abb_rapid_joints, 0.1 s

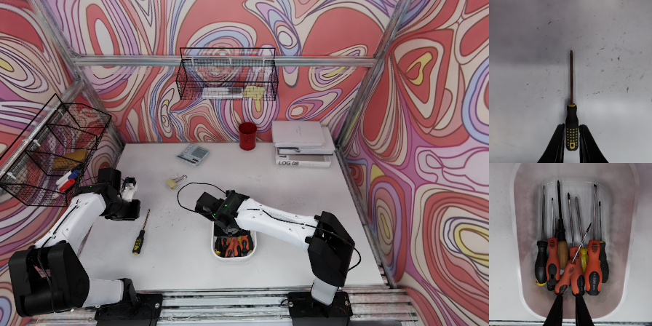R joints 60 100 80 -63 12 57, 208 -21 128, 25 0 -97, 2 -100 0, 12. L joints 9 79 56 -53 2 10, 277 339 110, 25 0 -97, 0 -100 0, 13. Camera -122 -57 883, 64 -1 -77, -1 -100 0
T_ROB_R: MoveAbsJ [59.8,100.4,80.4,-62.6,12.0,57.2], vmax, fine, tool0;
T_ROB_R: g_MoveTo 11.6;
T_ROB_L: MoveAbsJ [9.0,79.3,56.1,-52.8,2.4,10.1], vmax, fine, tool0;
T_ROB_L: g_MoveTo 12.8;

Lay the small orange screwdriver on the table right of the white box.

T_ROB_R: MoveAbsJ [59.8,101.0,79.9,-61.8,12.6,59.1], vmax, fine, tool0;
T_ROB_R: g_MoveTo 11.7;
T_ROB_L: MoveAbsJ [9.0,79.4,56.1,-52.8,2.4,10.1], vmax, fine, tool0;
T_ROB_L: g_MoveTo 12.2;
